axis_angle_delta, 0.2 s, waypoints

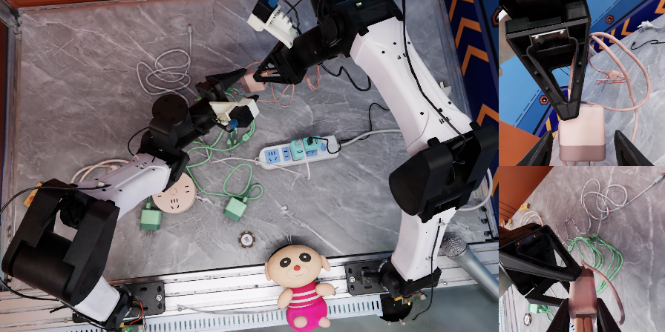R 436 -51 176, 0 74 -67, 76 -44 -48, 25. L 420 -17 154, 55 -83 -11, -64 -34 -69, 59. Camera 139 5 768, 18 -2 -98, -9 -100 0

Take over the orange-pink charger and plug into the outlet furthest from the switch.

right position: 0.0 0.0 0.0; rotation: 0.22 -0.95 0.21 0.2; gripper: 0.0
left position: -1.7 2.3 0.1; rotation: 0.52 0.86 0.03 0.2; gripper: 6.0
